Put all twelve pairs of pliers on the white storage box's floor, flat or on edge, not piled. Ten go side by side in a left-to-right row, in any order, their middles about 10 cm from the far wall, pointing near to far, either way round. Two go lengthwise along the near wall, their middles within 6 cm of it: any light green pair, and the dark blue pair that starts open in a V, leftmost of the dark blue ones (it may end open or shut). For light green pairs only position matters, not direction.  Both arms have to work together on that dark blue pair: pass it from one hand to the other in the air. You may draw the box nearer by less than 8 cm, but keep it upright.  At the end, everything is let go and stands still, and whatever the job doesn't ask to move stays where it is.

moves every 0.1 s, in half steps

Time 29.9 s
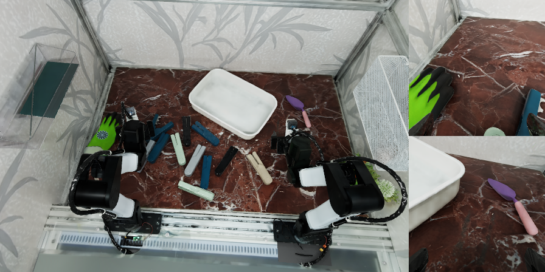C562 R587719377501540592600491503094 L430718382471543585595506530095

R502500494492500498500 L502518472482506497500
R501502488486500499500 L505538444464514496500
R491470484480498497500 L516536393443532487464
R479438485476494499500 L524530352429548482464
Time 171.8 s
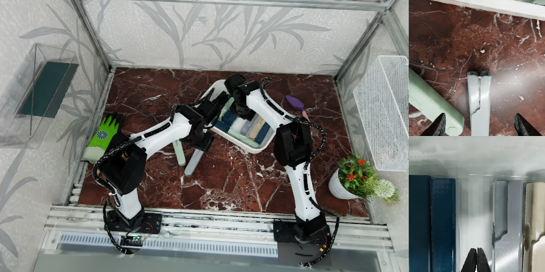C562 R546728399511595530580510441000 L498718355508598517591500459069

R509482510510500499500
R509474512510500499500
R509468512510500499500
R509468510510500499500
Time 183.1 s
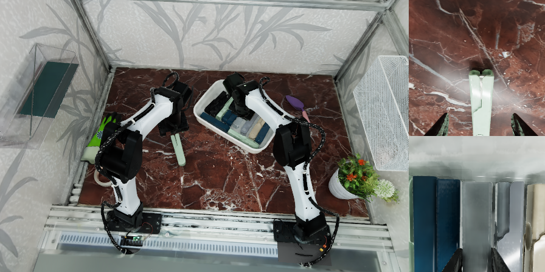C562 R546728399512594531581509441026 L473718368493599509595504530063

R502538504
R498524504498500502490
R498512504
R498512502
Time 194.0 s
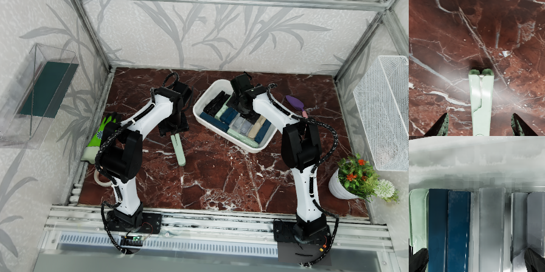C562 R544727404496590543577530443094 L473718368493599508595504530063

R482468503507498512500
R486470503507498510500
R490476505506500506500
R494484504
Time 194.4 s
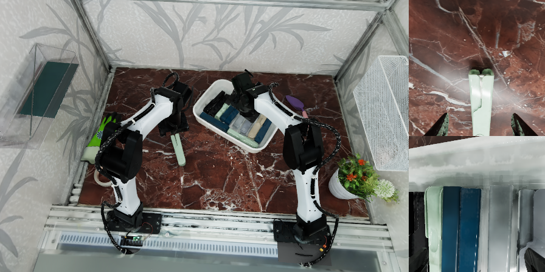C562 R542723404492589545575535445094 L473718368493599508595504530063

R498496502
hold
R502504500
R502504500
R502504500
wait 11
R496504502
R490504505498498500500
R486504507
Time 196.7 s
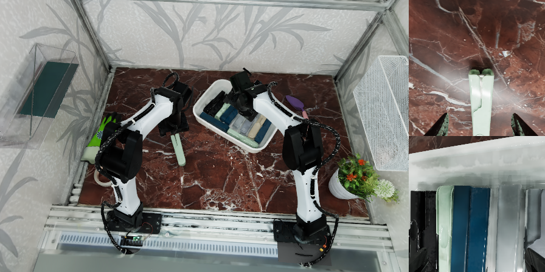C562 R540721405491588547576537446094 L473718368493599508595504530063

R498526502
R498530502
R498532502
R496528502
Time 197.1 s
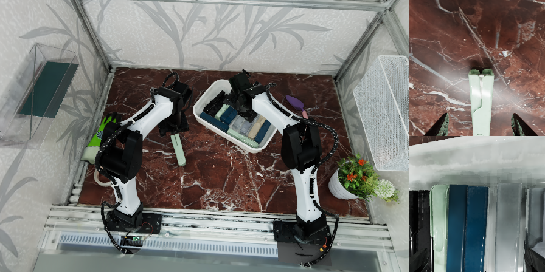C562 R540724405491588546576536445094 L473718368493599508595504530063

R496528502
R496532502
R496538500
R498540498
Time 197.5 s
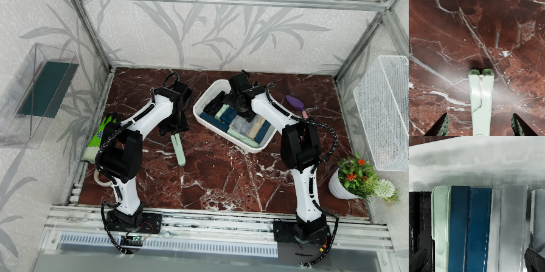C562 R539725406491588547576537446094 L473718368493599508595504530063

R498534498
R498530498
R500530496
R500530496
R498530496
R496530498
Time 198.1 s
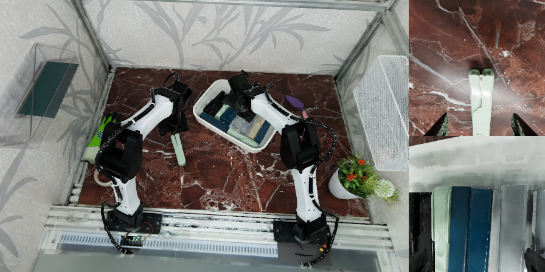C562 R539725406491588548576537446094 L473718368493599508595504530063

R492528500
R486528503
R486528503494498500500
R482528503494498500500
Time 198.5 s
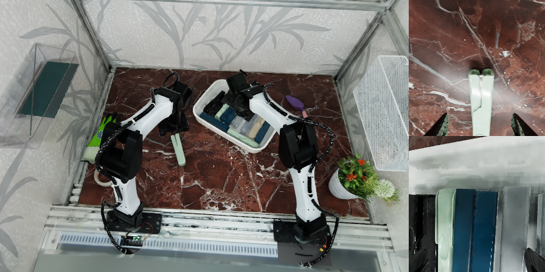C562 R538725408492587549576537446094 L473718368493599508595504530063

R482528501492498502500
R480528499492498502500
R486530493490498503500
R489530489488498501500
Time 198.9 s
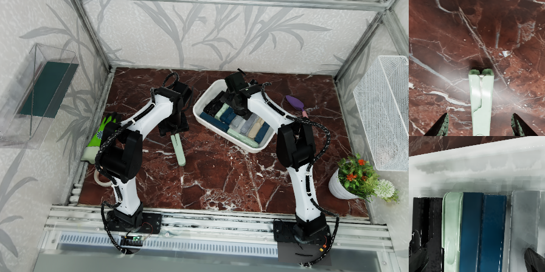C562 R537725410493586550576537446094 L473718368493599508595504530063

R491528486488498501500
R493528486488498503500
R493528484490498503500
R493528484490498503500
R499526482490498503500
R505526478490498503500
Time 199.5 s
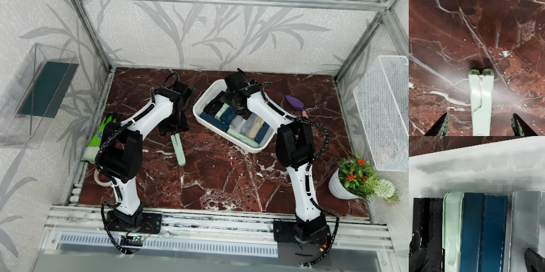C562 R537725410493586550576537446094 L473718368493599508595504530063

R507526476490498503500
R513526473490498501500
R516526469488498501500
R518526469486498501500
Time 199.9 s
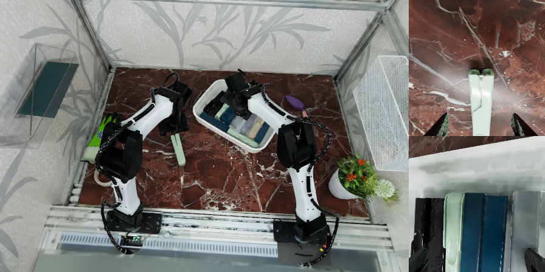C562 R537725410492585552575539447094 L473718368493599508595504530063

R522526467486498499500
R524526465486498499500
R526526461484496499500
R528528458482496499500
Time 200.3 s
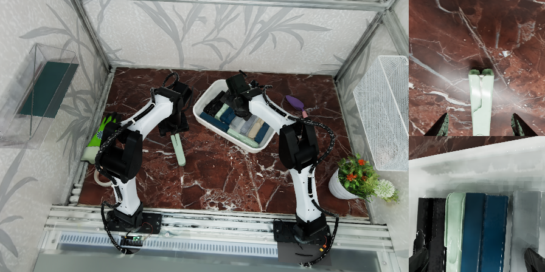C562 R537724410491584554575542449094 L473718368493599508595504530063

R532528454480496497500
R534528454480498497500
R534530454480498495500
R532530456478498493500
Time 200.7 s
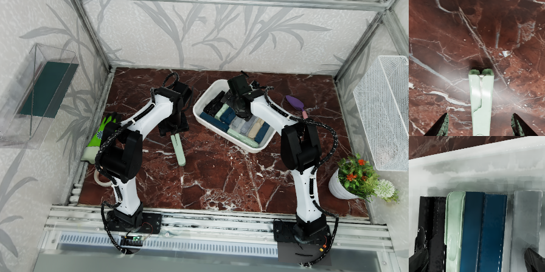C562 R537724409489583555575543450094 L473718368493599508595504530063

R532530458478498493500
R532530458478498493500
R532530458478500493500
R532530458478500493500
R532530458478500493500
R532530458477498491500
R532530458477498491500
R532530458478500493500
R524518469484500495500
R515504479490500497500
R509492487494500496500
R504478496496500498500
R512478491494500496500
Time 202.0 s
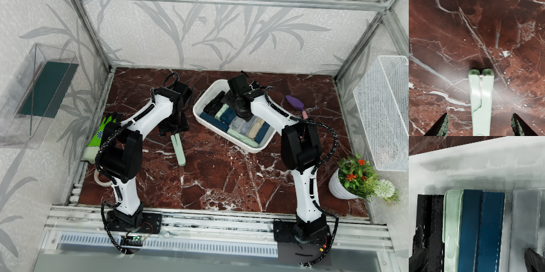C562 R537724408489584553575542449094 L473718368493599508595504530063

R517478489494500496500
R525476483494502496500
R531474476492502494500
R531472474492502496500
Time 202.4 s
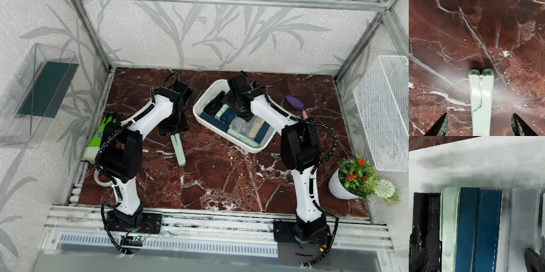C562 R538724407489585551575540448094 L473718368493599508595504530063

R531472474492500496500
R527470477494500496500
R523470481
R523476485
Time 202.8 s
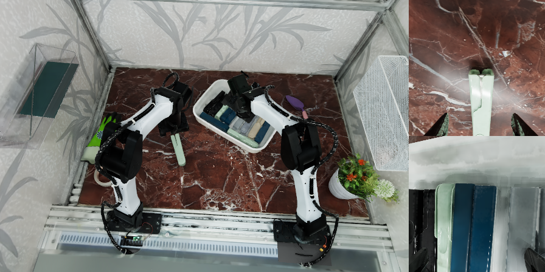C562 R538725406490587549576539447094 L473718368493599508595504530063

R521482487
R521488487496502496500
R521494487494502496500
R521494487494500496500
R521492487496500496500
R521492487496500496500
R521492487496502496500
R523494487494502496500
R523494487494500496500
R521492489
R519494489
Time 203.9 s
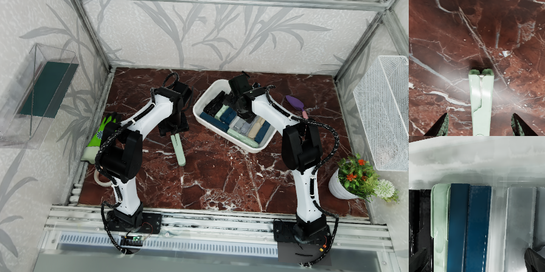C562 R540725405491588547576537446094 L473718368493599508595504530064

R514494493
R502490500
R492486506
R489480513508498504500
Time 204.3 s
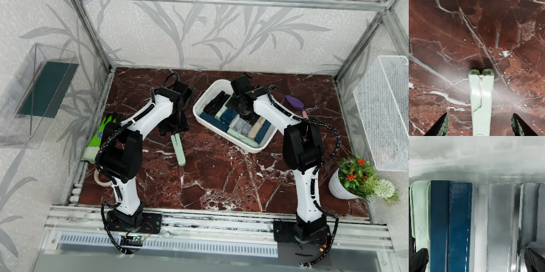C562 R543727402493590543576532444094 L473718368493599508595504530064

R489480515510498503500
R491480515510500503500
R491480515510500503500
R495482512508500502500
